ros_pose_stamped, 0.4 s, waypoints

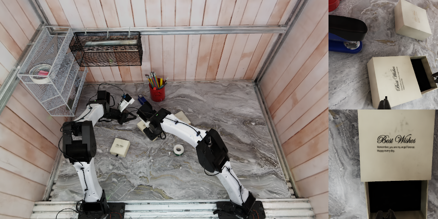R 356 81 61, 24 17 -96, 66 -75 3, 7. L 440 183 83, 17 -79 -58, -77 -47 42, 0. Camera -105 7 968, 56 1 -83, -1 -100 -2
right_pose: {position: {x: 0.3562, y: 0.0810, z: 0.0614}, orientation: {x: -0.925, y: -0.349, z: -0.143, w: 0.039}}
right_gripper: {position: 0.0071}
left_pose: {position: {x: 0.4396, y: 0.1832, z: 0.0835}, orientation: {x: 0.816, y: -0.355, z: 0.263, w: 0.372}}
left_gripper: {position: 0.0000}

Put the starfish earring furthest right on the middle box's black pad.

right_pose: {position: {x: 0.3617, y: 0.0875, z: 0.0694}, orientation: {x: -0.921, y: -0.355, z: -0.149, w: 0.054}}
right_gripper: {position: 0.0045}
left_pose: {position: {x: 0.4391, y: 0.1825, z: 0.0830}, orientation: {x: 0.817, y: -0.354, z: 0.261, w: 0.372}}
